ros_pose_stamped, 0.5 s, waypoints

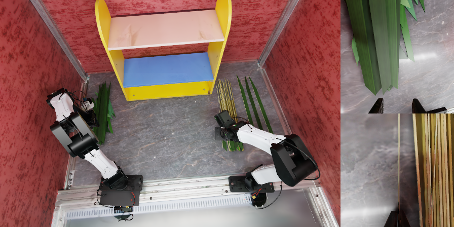R 249 -197 15, 34 -1 -94, -2 -100 0, 1. L 256 454 101, -1 -28 -96, 10 -96 28, 30. Camera -150 47 968, 48 3 -88, 1 -100 -2
right_pose: {position: {x: 0.2488, y: -0.1969, z: 0.0147}, orientation: {x: 0.985, y: -0.012, z: 0.174, w: 0.002}}
right_gripper: {position: 0.0007}
left_pose: {position: {x: 0.2563, y: 0.4543, z: 0.1009}, orientation: {x: 0.989, y: 0.048, z: -0.013, w: 0.141}}
left_gripper: {position: 0.0297}

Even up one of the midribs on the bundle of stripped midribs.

right_pose: {position: {x: 0.2433, y: -0.2096, z: 0.0455}, orientation: {x: 0.976, y: -0.002, z: 0.218, w: 0.005}}
right_gripper: {position: 0.0000}
left_pose: {position: {x: 0.2561, y: 0.4541, z: 0.1011}, orientation: {x: 0.989, y: 0.047, z: -0.014, w: 0.142}}
left_gripper: {position: 0.0300}
